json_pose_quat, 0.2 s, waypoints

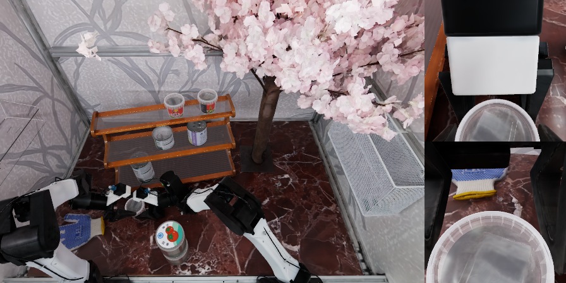R 265 217 28, -15 92 -35, 99 16 0, 58. L 263 231 74, 15 -82 -55, -99 -17 -1, 64. Camera -112 -58 887, 63 0 -77, -1 -100 0
{"right": {"position": [0.265, 0.217, 0.028], "rotation": [0.436, -0.533, -0.625, -0.368], "gripper": 0.058}, "left": {"position": [0.263, 0.231, 0.074], "rotation": [0.302, 0.669, -0.571, 0.367], "gripper": 0.064}}

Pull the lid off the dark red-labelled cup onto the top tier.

{"right": {"position": [0.265, 0.216, 0.028], "rotation": [0.436, -0.534, -0.624, -0.368], "gripper": 0.053}, "left": {"position": [0.261, 0.231, 0.075], "rotation": [0.309, 0.671, -0.567, 0.363], "gripper": 0.058}}
